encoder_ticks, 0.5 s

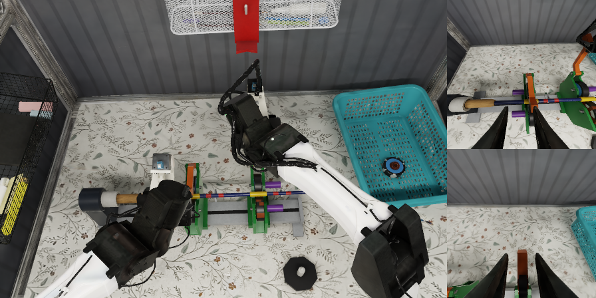R joints 36 120 111 -38 28 25, 489 -27 220, 76 0 -65, 1 -100 1, 41. L joints -40 70 56 -30 -31 -24, 317 156 226, 80 1 -60, -2 -100 -4, 35. Camera -16 -7 924, 53 7 -85, 2 -100 -7
2460,3410,3313,1619,2367,2336,41,1595,2850,2684,1702,1694,1772,35

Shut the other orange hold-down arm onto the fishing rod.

2452,3408,3293,1640,2351,2327,30,1595,2850,2684,1702,1694,1772,36
